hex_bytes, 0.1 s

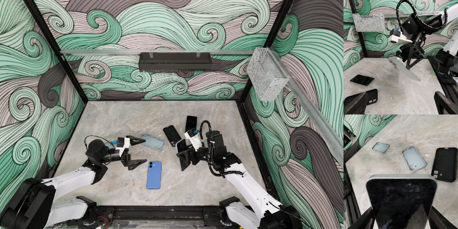R 53 716 376, -76 52 39, 61 37 70, 71. L -126 661 352, 99 -2 15, 15 4 -99, 93. Camera 885, 0 76 65, 100 0 0

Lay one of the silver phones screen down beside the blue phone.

8807638829258C06FC5FA800800800800800800000
